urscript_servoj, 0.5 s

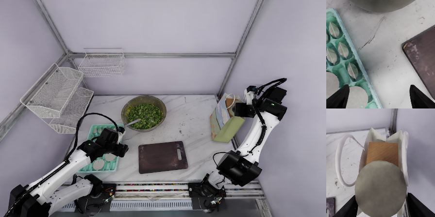R joints -41 86 103 -71 -24 -28, 319 -476 319, 68 -3 -73, -6 -100 -2, 71. L joints -29 56 39 -45 -3 -4, 214 190 104, 44 -20 -88, -42 -91 0, 84. Camera -131 -60 876, 64 -1 -77, -1 -100 0
servoj([-0.7120, 1.5058, 1.8011, -1.2306, -0.4200, -0.4951]) # right
rq_move(58) # right
servoj([-0.5070, 0.9689, 0.6809, -0.7792, -0.0501, -0.0730]) # left
rq_move(24) # left

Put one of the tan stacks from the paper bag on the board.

servoj([-0.7067, 1.5058, 1.8083, -1.2241, -0.4256, -0.4951]) # right
rq_move(85) # right
rq_move(22) # left
